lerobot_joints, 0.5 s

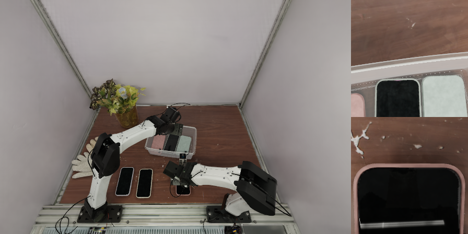R joints 63 83 43 -38 18 61, 164 -93 45, 36 3 -93, 2 -100 -3, 74. L joints -44 122 103 -37 -10 -24, 420 -48 135, 53 -26 -81, -31 -95 10, 87. Camera -132 -70 871, 66 1 -75, 0 -100 -2
{"right_j1.pos": 62.7, "right_j2.pos": 83.1, "right_j3.pos": 42.9, "right_j4.pos": -37.8, "right_j5.pos": 17.7, "right_j6.pos": 60.7, "right_grip.pos": 79, "left_j1.pos": -44.0, "left_j2.pos": 121.6, "left_j3.pos": 103.4, "left_j4.pos": -36.8, "left_j5.pos": -10.2, "left_j6.pos": -24.3, "left_grip.pos": 92}

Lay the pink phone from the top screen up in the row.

{"right_j1.pos": 62.6, "right_j2.pos": 86.1, "right_j3.pos": 38.6, "right_j4.pos": -33.6, "right_j5.pos": 19.2, "right_j6.pos": 61.4, "right_grip.pos": 63, "left_j1.pos": -44.0, "left_j2.pos": 125.3, "left_j3.pos": 96.2, "left_j4.pos": -30.9, "left_j5.pos": -12.4, "left_j6.pos": -25.5, "left_grip.pos": 91}
